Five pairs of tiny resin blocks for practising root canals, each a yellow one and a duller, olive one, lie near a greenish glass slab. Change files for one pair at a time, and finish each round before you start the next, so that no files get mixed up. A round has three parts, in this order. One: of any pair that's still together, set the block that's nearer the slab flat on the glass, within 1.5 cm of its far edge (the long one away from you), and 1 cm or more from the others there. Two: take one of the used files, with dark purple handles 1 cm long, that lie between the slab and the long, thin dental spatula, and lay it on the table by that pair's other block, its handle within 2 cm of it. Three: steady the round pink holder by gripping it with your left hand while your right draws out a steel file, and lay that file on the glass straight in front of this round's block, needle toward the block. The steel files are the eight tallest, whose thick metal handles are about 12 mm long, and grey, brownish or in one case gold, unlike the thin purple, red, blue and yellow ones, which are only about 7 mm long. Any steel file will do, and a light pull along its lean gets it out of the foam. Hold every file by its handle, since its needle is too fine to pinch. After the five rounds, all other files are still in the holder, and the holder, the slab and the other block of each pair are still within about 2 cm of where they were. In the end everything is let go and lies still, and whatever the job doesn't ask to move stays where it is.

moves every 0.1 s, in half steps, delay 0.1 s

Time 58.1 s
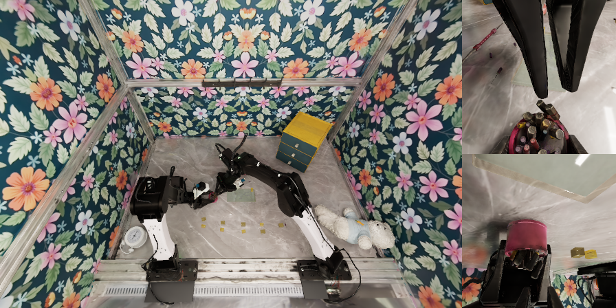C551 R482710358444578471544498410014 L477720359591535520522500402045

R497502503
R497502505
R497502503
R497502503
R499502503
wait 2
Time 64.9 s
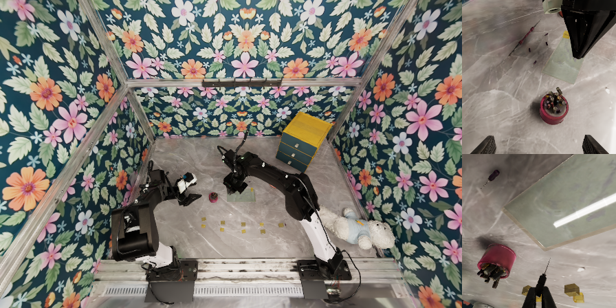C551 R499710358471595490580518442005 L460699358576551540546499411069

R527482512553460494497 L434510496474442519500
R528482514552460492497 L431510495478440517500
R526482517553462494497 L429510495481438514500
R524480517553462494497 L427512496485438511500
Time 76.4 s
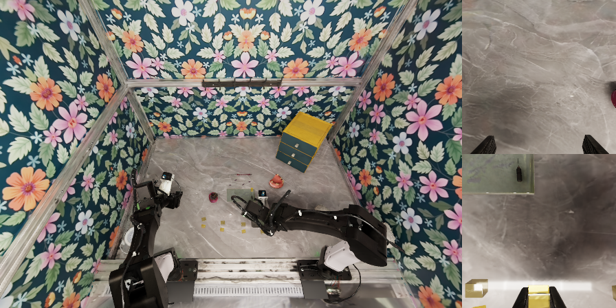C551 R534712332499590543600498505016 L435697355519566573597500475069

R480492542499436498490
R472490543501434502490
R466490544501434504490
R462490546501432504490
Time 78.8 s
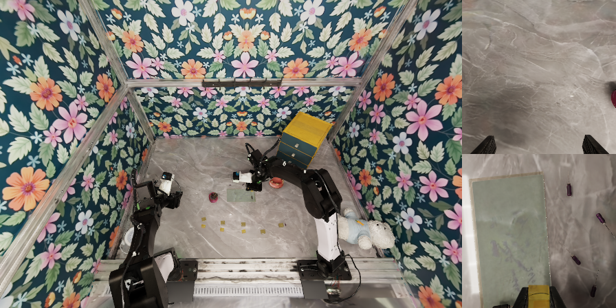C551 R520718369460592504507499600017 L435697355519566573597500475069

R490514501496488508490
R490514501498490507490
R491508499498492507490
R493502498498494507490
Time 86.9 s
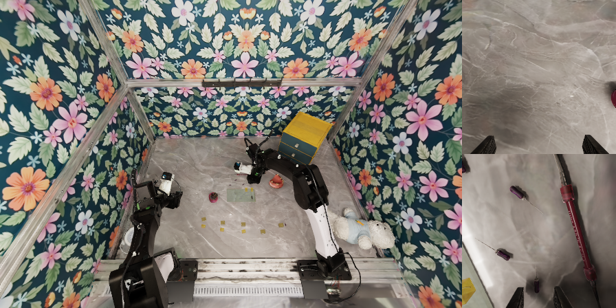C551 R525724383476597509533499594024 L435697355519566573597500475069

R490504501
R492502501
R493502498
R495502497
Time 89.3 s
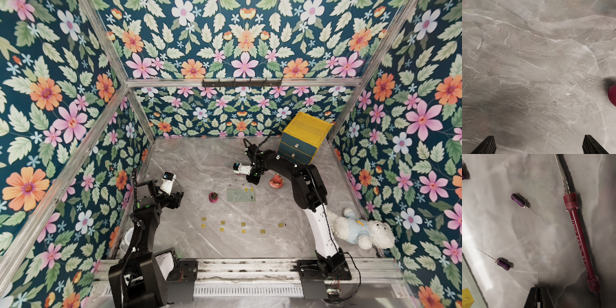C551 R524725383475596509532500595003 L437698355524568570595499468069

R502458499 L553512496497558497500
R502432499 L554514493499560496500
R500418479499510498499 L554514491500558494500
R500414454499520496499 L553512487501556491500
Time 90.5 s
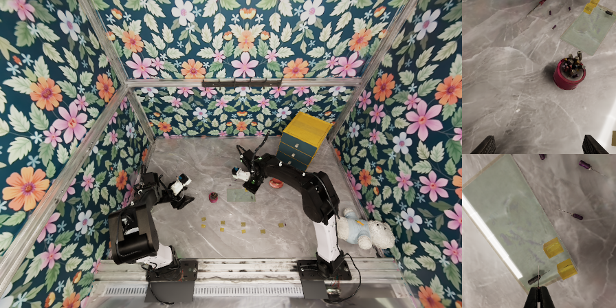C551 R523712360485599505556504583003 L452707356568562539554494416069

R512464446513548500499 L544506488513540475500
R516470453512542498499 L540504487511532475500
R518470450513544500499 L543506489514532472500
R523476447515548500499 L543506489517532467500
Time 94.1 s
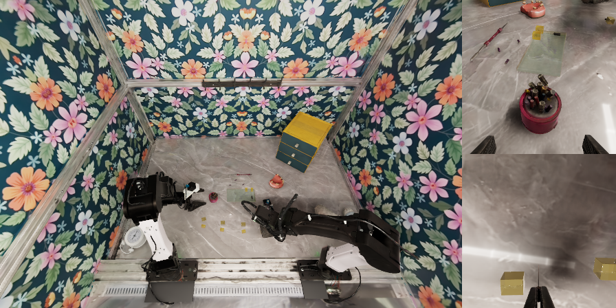C551 R542719319498596527599498515003 L467716357592535520521500402069

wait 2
R499512498 L516508503
R499522496498498501499 L528514508
R499528496 L535518510
R499524496 L522512516
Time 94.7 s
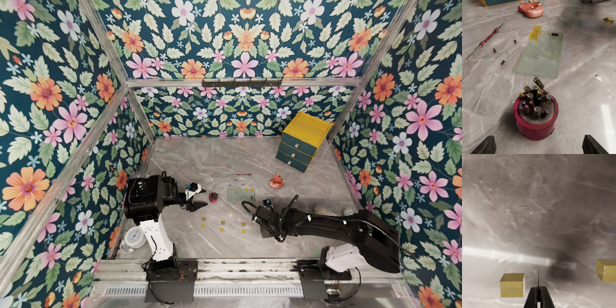C551 R542720319497596527599498515003 L470717356592535519520499402069

R497520499 L516510518
R497516499 L514510519
R499516498 L517510513
R501516496 L517510513
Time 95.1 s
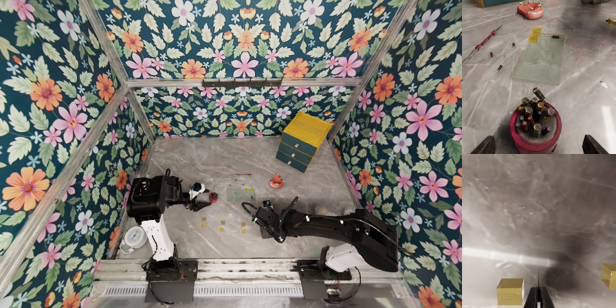C551 R542722319497596528599499515003 L474718357592534519520500402069

R501516496 L515510514
R501516496 L514512512
R501516496 L512512513
R501514496 L508512512
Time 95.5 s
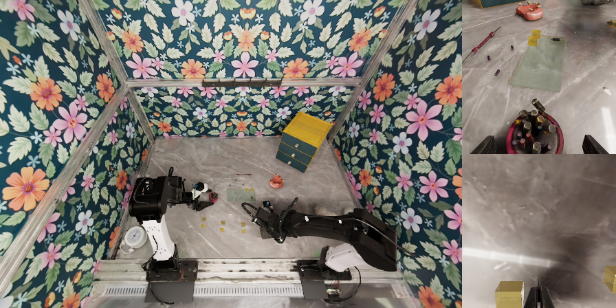C551 R541723319497596528599499515003 L477719358592534519520499402069

R501512496 L503512510
R501510496 L500512506
R503510495 L499512504
R503510495 L499512503
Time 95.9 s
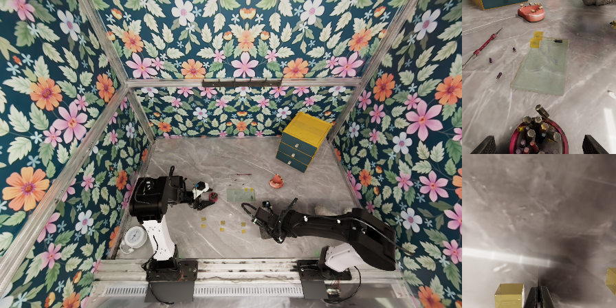C551 R541724319497596528599499515003 L478718358592534520521500402069

R501506497 L499512503
L499512503
L500512500
L500510500
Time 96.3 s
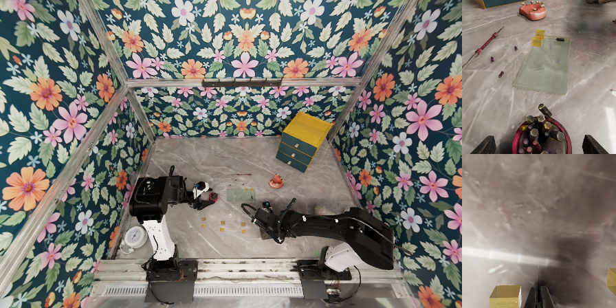C551 R542725319498596527599498515003 L477719359591535520521501402069

L499506498
hold
hold
hold
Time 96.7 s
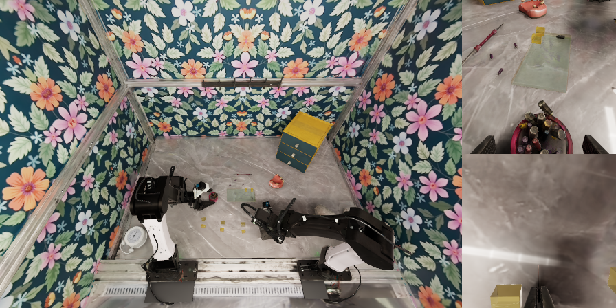C551 R542725319497596526599498516003 L477720359591535520522500402069

R500500500500498500514 L500500500500502500469
R500500500500498500512 L500500500500500500469
R500500500500500500509 L500500500500500500483
L499500503502500499494
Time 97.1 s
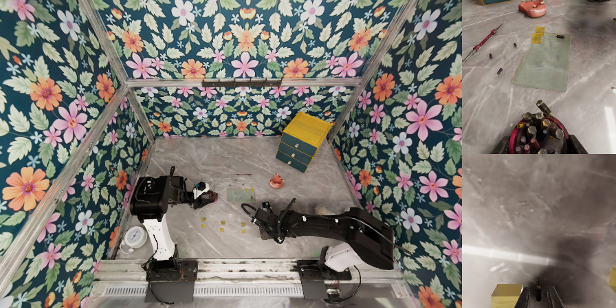C551 R542725319497596526599498516014 L477720359591535520522500402045

L500500500500500500494
L500500500500500500494
R502470499 L500500500500500500504
R504440499
R485418511496508506500
R466408524492518513500
R473436519489518512500
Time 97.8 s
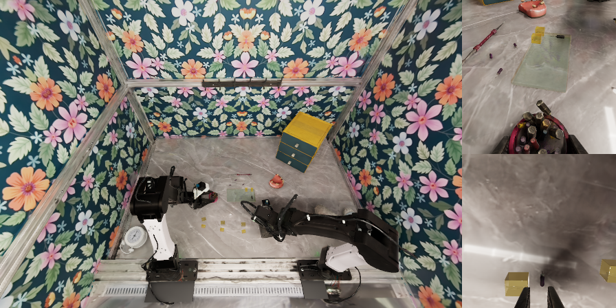C551 R539717320495596526599501516014 L477720359591535520522500402045

R471466520483524514500
R466490519477528514500
R447492530475534521500
R432486536475538527500
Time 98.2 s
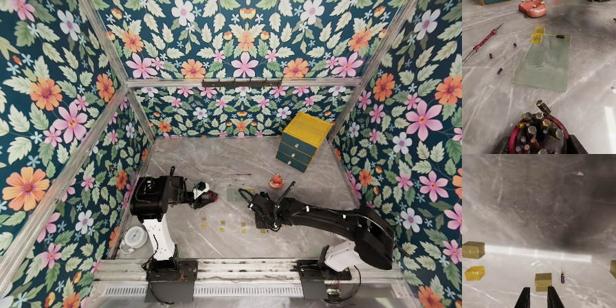C551 R533712325491598519600509503014 L477720359591535520522500402045

R426482538476538531500
R424482539477540533500
R422484540477540535500
R420482540477540535500
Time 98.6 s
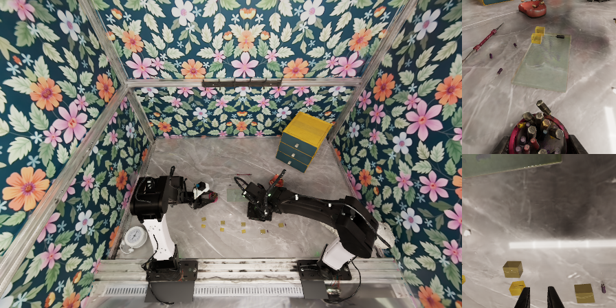C551 R523711331481598510596521483014 L477720359591535520522500402045

R419482543477540535500
R418480545477542535500
R418478545477542535500
R418478547476542535500
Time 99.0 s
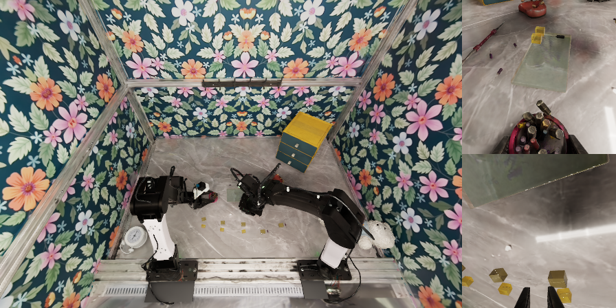C551 R512711337469595505588531463014 L477720359591535520522500402045

R418478547476540535500
R417478548476540535500
R418478547476540535500
R417476550476542535500
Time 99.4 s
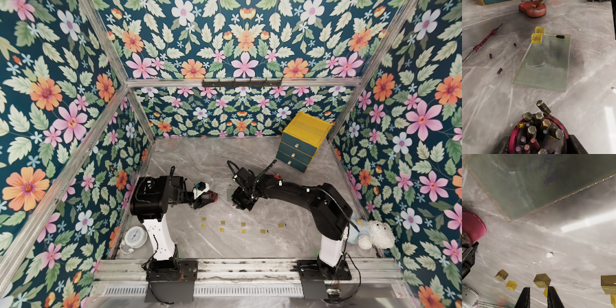C551 R501710344456590501574536444014 L477720359591535520522500402045

R418476551476542535500
R418474553477542535500
R439476540483530526500
R445476537485528526500
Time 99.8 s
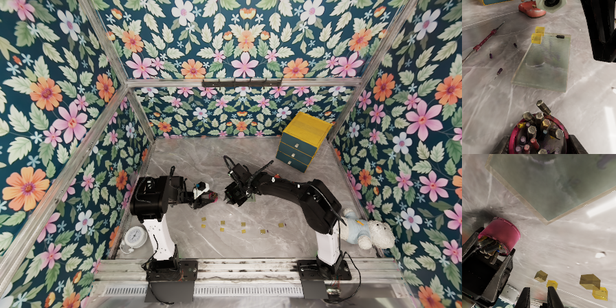C551 R491710350446584501557538427014 L477720359591535520522500402045

R448476535486526523500
R447476538486524523500
R456480533490520520500
R464486524493514517500
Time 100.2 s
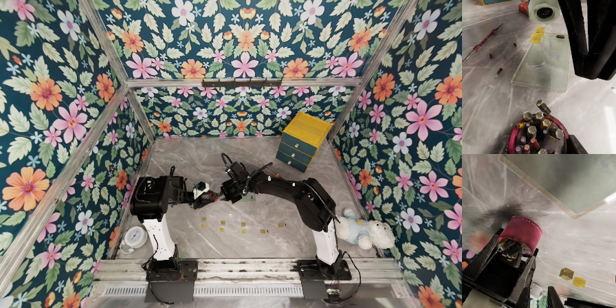C551 R486709353439580502546537419014 L477720359591535520522500402045

R469492516495508512500
R471496514499506509500
R470498512501504508500
R471498509501502508500
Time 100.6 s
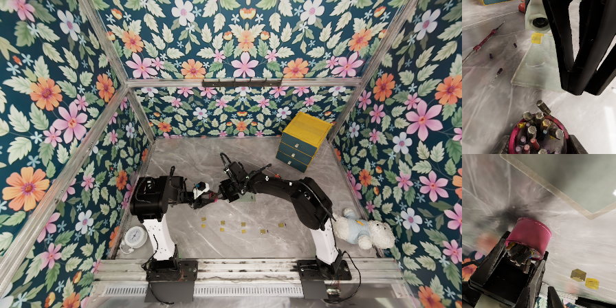C551 R484711354438578502543536417014 L477720359591535520522500402045

R470496510502502508500
R471494509502500508500
R475490506502500508500
R478488505502500506500
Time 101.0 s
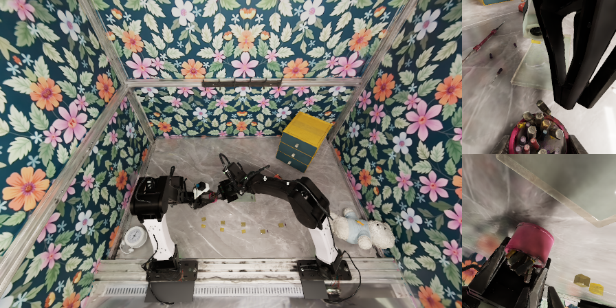C551 R482712355438578502542536417014 L477720359591535520522500402045

R481486506502500506500
R481488506502500506500
R482490504
R486492502
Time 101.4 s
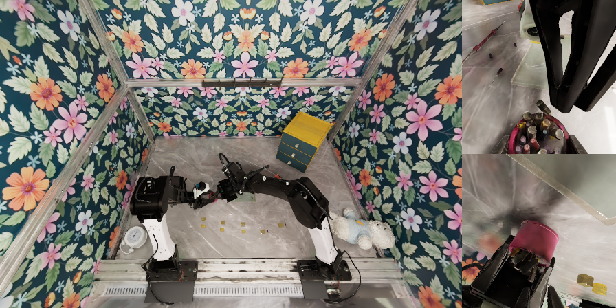C551 R481712356437577503542537417014 L477720359591535520522500402045

R490494501
R494494502
R498496501
R500500500
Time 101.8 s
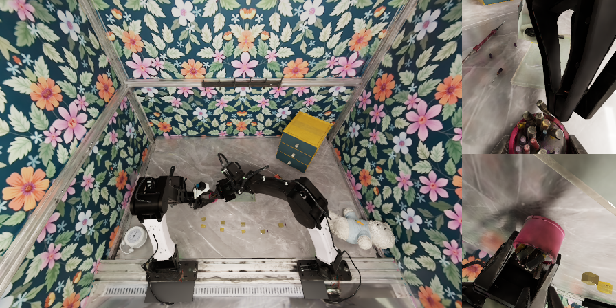C551 R480711356436577503541538417014 L477720359591535520522500402045

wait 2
R498506501
R494510502500502500500
R492512502
R494508502
R496502501
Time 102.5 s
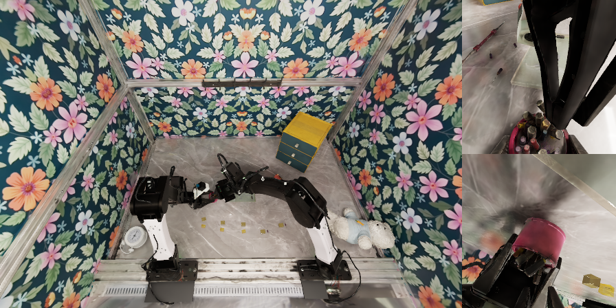C551 R479713356436576503541537417014 L477720359591535520522500402045

R497498503
R499498503
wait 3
R497502503
R492504502504502499500
R492506502
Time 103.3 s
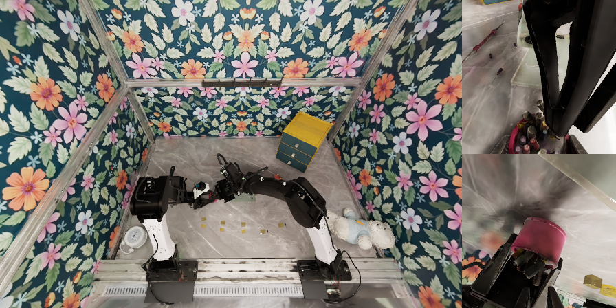C551 R478712356435576503540538417014 L477720359591535520522500402045

R494508502
R495512504
R496512506
R497510505
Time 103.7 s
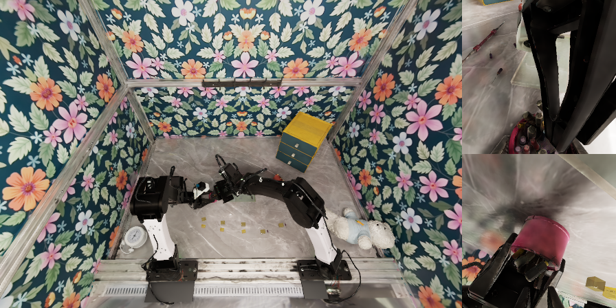C551 R477713355435576504540539417014 L477720359591535520522500402045

R499506503
hold
hold
hold
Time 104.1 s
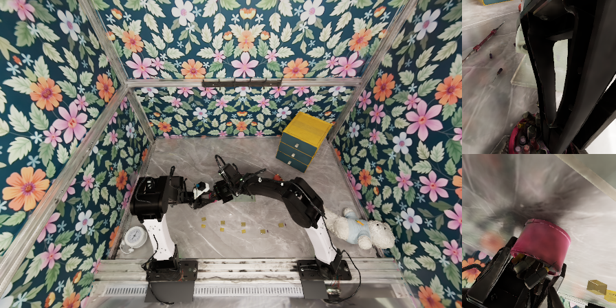C551 R477714356435576504540539417014 L477720359591535520522500402045

hold
R500502500500502500487
R500502500500500500487
hold
